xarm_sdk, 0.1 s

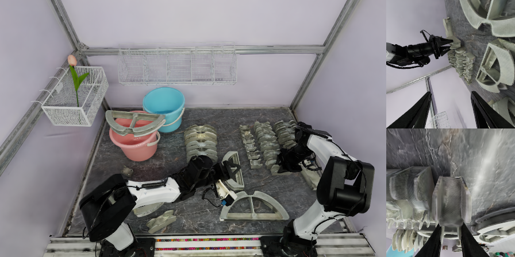R 294 -332 73, 3 26 -97, -100 -4 -4, 30. L 239 -101 167, 38 -87 -32, 13 40 -91, 66. Camera -122 62 864, 64 -1 -77, -1 -100 0
right.set_servo_cartesian([294.3, -332.5, 72.9, -177.5, 14.9, -87.0])
right.set_gripper_position(274)
left.set_servo_cartesian([238.7, -100.7, 166.7, -109.6, 15.0, -161.6])
left.set_gripper_position(613)

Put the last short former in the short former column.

right.set_servo_cartesian([290.2, -332.4, 67.3, -179.2, 15.2, -87.3])
right.set_gripper_position(0)
left.set_servo_cartesian([236.0, -104.4, 145.5, -112.7, 14.5, -162.9])
left.set_gripper_position(619)
